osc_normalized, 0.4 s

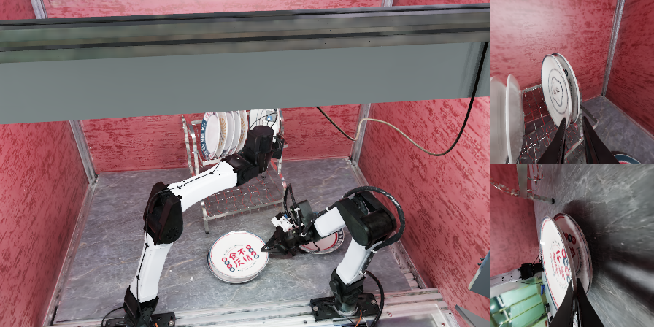R 216 -95 52, 14 82 -56, 4 -57 -82, 6. L 402 -135 391, 92 -37 -10, -38 -92 -7, 22. Camera -629 64 1076, 79 -8 -61, -11 -99 0

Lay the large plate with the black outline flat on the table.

[0.024, 0.030, -0.004, 0.000, 0.000, 0.000, 1.00, 0.049, 0.013, -0.013, 0.004, 0.002, 0.010, 0.52]
